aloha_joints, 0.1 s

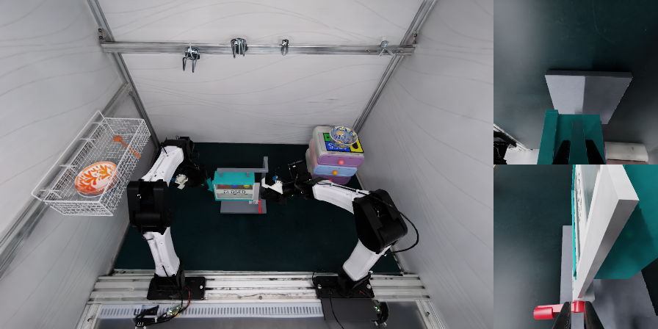R joints 24 100 60 -12 -49 -48, 320 -23 128, 6 85 -52, 100 -4 4, 13. L joints -2 111 97 -77 24 -91, 361 227 144, -3 -42 -91, 100 -1 -3, 10. Camera -125 64 865, 64 -2 -76, -1 -100 1
[-0.039, 1.933, 1.695, -1.344, 0.425, -1.594, 0.11, 0.420, 1.752, 1.055, -0.215, -0.860, -0.831, 0.15]

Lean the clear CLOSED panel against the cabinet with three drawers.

[-0.039, 1.933, 1.695, -1.344, 0.425, -1.594, 0.00, 0.415, 1.746, 1.147, -0.445, -0.795, -0.923, 0.27]
